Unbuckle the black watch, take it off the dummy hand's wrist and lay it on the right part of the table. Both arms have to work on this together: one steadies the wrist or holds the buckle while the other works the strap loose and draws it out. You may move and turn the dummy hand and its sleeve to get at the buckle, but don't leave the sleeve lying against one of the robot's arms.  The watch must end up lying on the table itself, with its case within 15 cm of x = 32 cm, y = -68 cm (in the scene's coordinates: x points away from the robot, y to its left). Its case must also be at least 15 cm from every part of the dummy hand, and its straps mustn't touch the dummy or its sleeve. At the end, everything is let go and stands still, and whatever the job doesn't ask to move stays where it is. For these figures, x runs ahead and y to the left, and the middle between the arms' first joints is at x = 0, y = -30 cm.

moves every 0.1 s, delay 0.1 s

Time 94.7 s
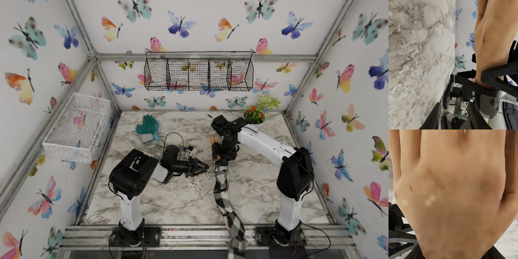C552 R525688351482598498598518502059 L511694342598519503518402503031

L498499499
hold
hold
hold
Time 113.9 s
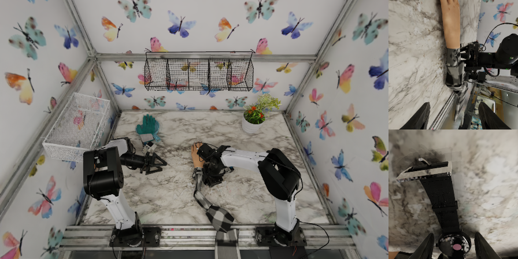C552 R514718338483598495535501406052 L460690342591542502542409502059

R498501499
R498501499
R499501499
R499501499
R499501499
R499501499
R499501499
hold
R499501499500500500460
R499501499500500500460
R500501502501500500463
R500501502500501500463
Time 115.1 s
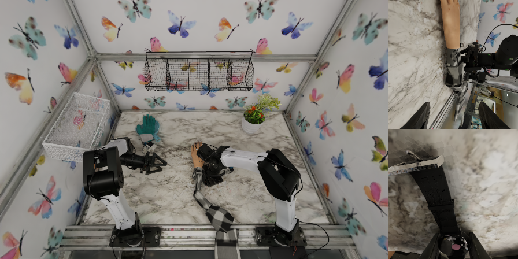C552 R514718338483598494535501406038 L460690342591542502542409502059

R500501502500501500463
R506491505
R512481507
R528467512
R542454516
R553451519
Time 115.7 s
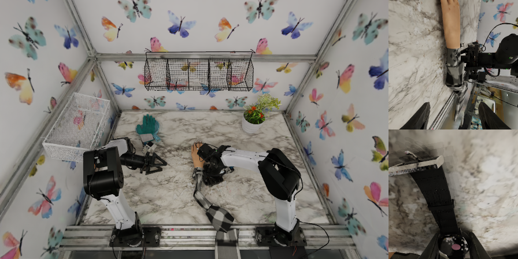C552 R516717338483598492535499406038 L460690342591542502542409502059

R555454517
R554465511502498499490
R543477503500497498490
R544483502500497498490
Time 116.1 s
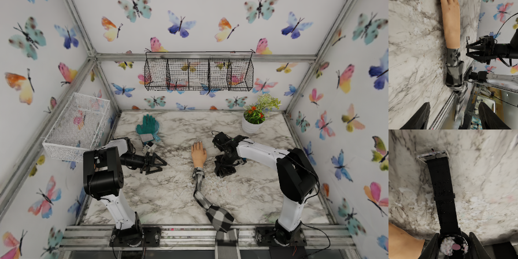C552 R530708345481598495533502406038 L460690342591542502542409502059

R547484504500497499490
R553484507
R543482506
R541483505502498499490
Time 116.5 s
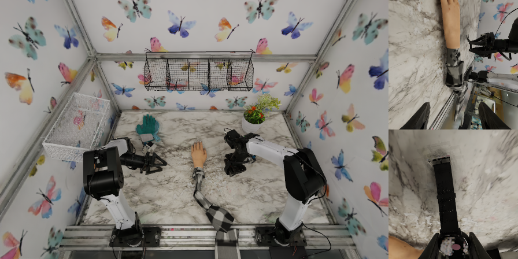C552 R542708347482598493533500406038 L460690342591542502542409502059

R542484504502497499490
R550484505502498499490
R542484504
R542484503502498499490
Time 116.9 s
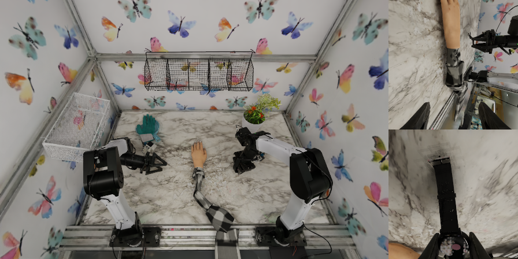C552 R553708350481598493533500405038 L460690342591542502542409502059

R543485503502497499490
R550485504502497499490
R542485502
R541485501501497498490
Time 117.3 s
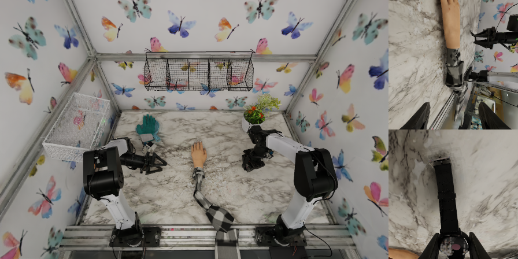C552 R565707353480598494532501405038 L460690342591542502542409502059

R542485502501496498490
R549485505501497498490
R542486505
R541488505500497498490
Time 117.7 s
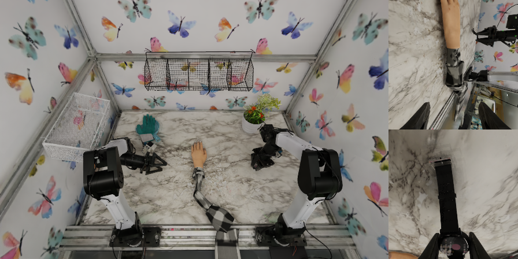C552 R576707355480598495532502405038 L460690342591542502542409502059

R541489503499497498490
R544489505499497498490
R542488503
R534492501500498497490
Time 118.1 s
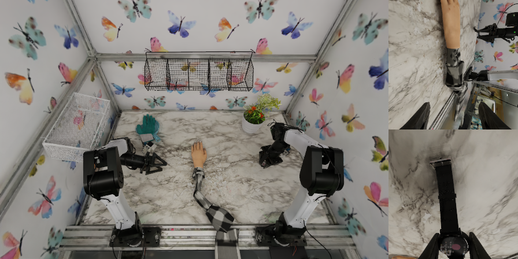C552 R587707358479598495533502406038 L460690342591542502542409502059

R527495498499497497490
R524497498499498498490
R523496499
R522494500
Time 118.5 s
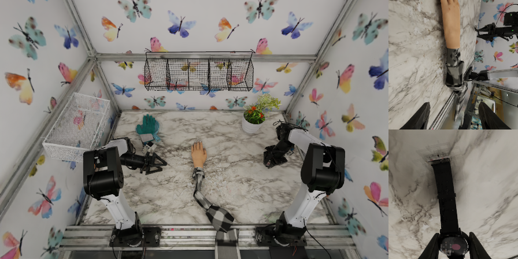C552 R592709359479598493535501406038 L460690342591542502542409502059

R520493502502500497490
R519493503502500497490
R520494503502500497490
R520494503501500497490
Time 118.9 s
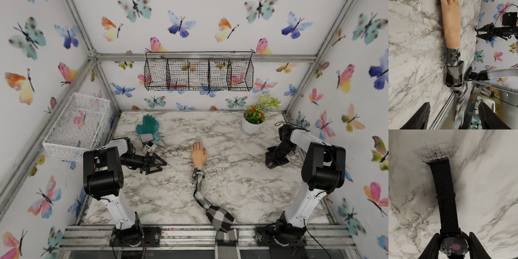C552 R595711359479598493535501406038 L460690342591542502542409502059

R518492502501500497490
R515490502502500497490
R514488501502500497490
R513488501502501497490
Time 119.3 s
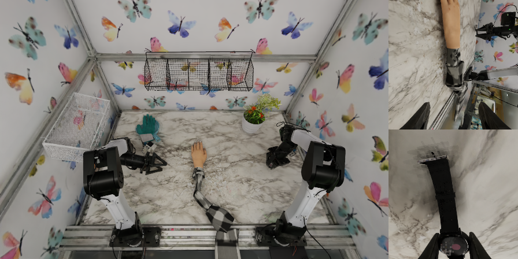C552 R596712359479598493536501407038 L460690342591542502542409502059

R513488500501501497490
R513488500501501497490
R511489499
R506491498
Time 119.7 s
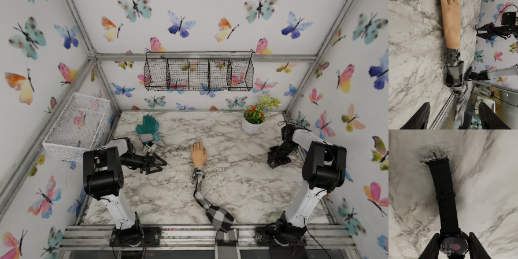C552 R599711360481598494535501406038 L460690342591542502542409502059

R502493497
R500493498
R500494500
R500496501
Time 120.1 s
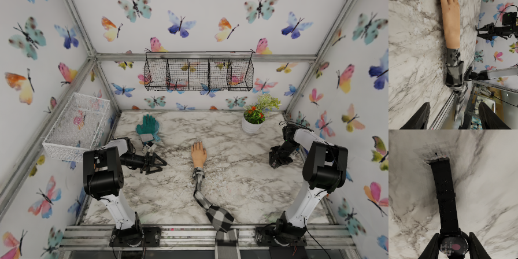C552 R600710359482598493535500406038 L460690342591542502542409502059

R500498501
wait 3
R501507501
R503513501
R504517502
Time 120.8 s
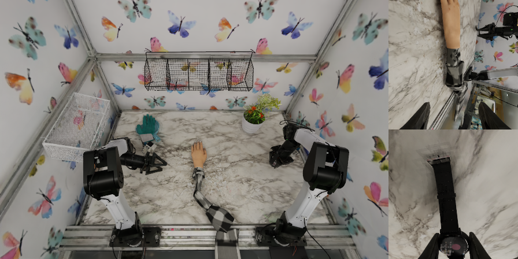C552 R600709359482598494535501406038 L460690342591542502542409502059

R503520501
R501520499
R500521498
R501523498
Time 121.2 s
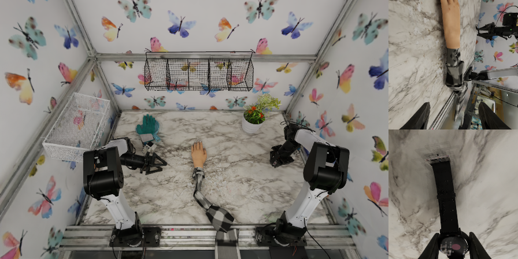C552 R601710360483598497535503406038 L460690342591542502542409502059

R501525497497500501490
R500524496497500501490
R500522496497500501490
R500521497
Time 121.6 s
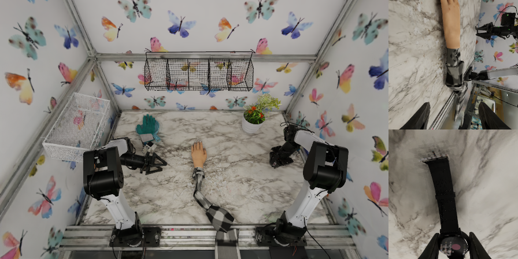C552 R601713361483598497535503406038 L460690342591542502542409502059

R500520497497500501490
R499519495497500501490
R498517495497500501490
R498516495497500501490
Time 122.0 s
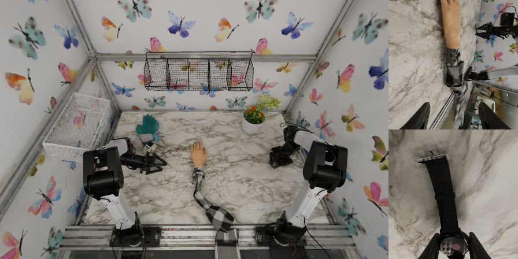C552 R602714361483598497535504406038 L460690342591542502542409502059

R498515495497500501490
R498515495497500501490
R499513496497500501490
R499508498
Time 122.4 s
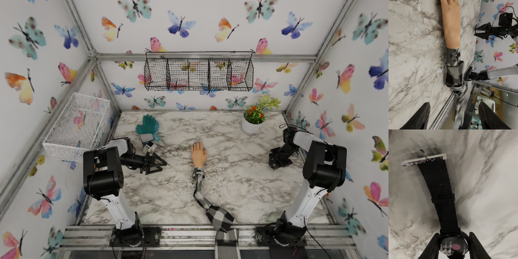C552 R601716360482598496535502406038 L460690342591542502542409502059

R500503500
hold
hold
R500500500500500500521
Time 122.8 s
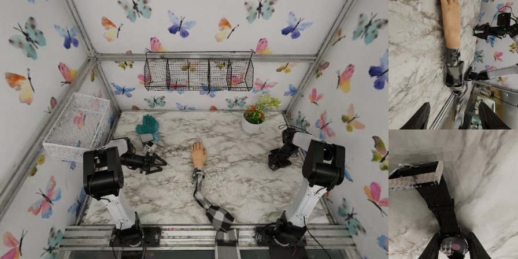C552 R601718360482598495535501406038 L460690342591542502542409502059

R500500500500500500521
R500500500500500500519
R500500498
R500500498
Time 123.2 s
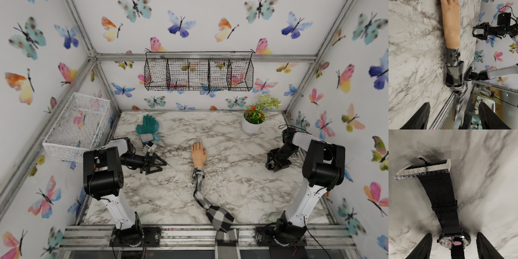C552 R601718360482598495535502406057 L460690342591542502542409502059

R500500498
R494497495
R489493492
R477490486501500496500
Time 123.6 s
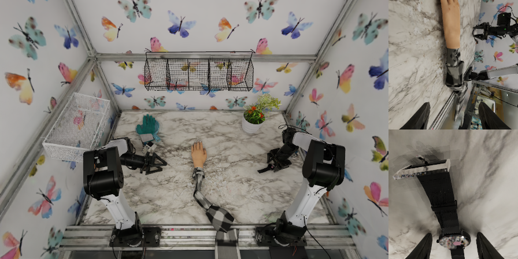C552 R601718360482598495535502406057 L460690342591542502542409502059

R467486480503500491500
R470486486503500492500
R473474494507502489500
R475466497510504487500
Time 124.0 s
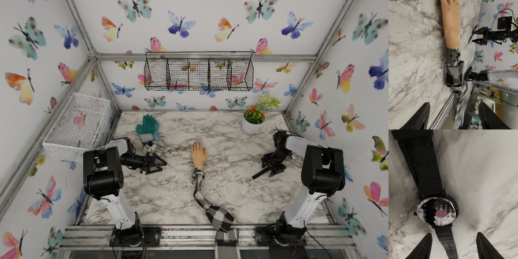C552 R592716353487599492538498408057 L460690342591542502542409502059

R477449493508504489500
R478434493506503493500
R490425495503504496500
R495421495501504497500
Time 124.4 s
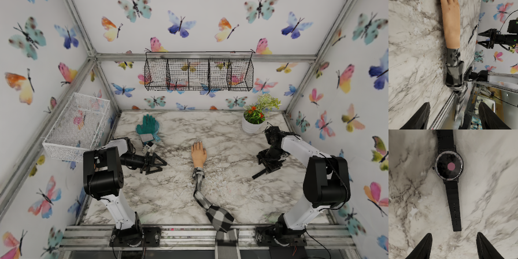C552 R584702352495600500538502408057 L460690342591542502542409502059

R497444491499503498500
R497468487498502498500
R498487485497501498500
R498491491
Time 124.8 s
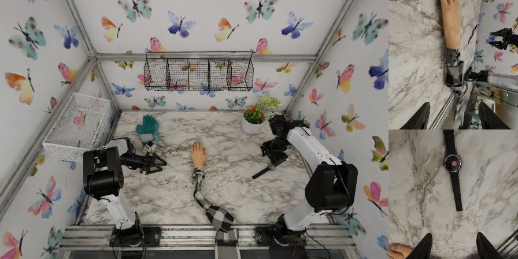C552 R584688352497600501535502407057 L460690342591542502542409502059

R498491496
R498491498
R498491499
R499492501
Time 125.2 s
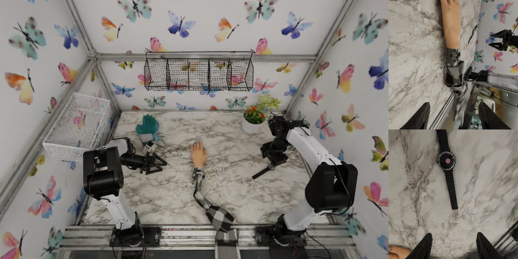C552 R584687350498600499535499406057 L460690342591542502542409502059

R499495502
R500498503
R500499502
R500500502
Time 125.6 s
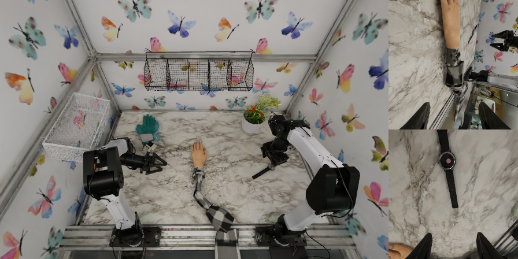C552 R583686350498600500535501406057 L460690342591542502542409502059

hold
hold
hold
hold
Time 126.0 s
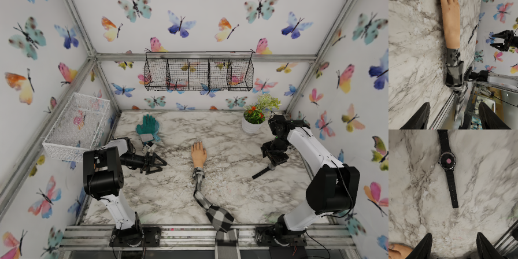C552 R583685350498600500535501406057 L460690342591542502542409502059

hold
hold
hold
hold
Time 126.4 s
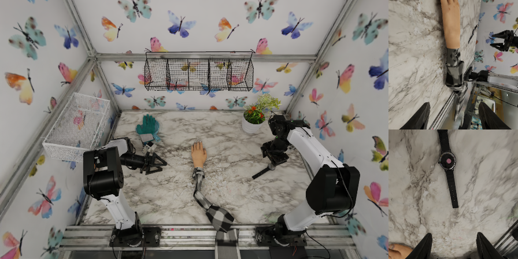C552 R583685350498600500535501406057 L460690342591542502542409502059

hold
hold
hold
hold
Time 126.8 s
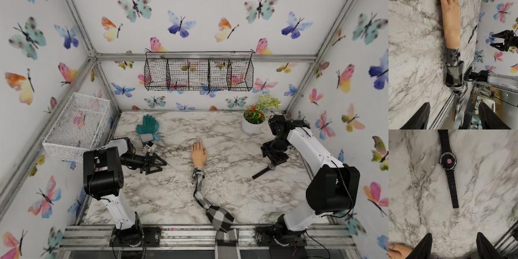C552 R583685350498600501535501406057 L460690342591542502542409502059

done
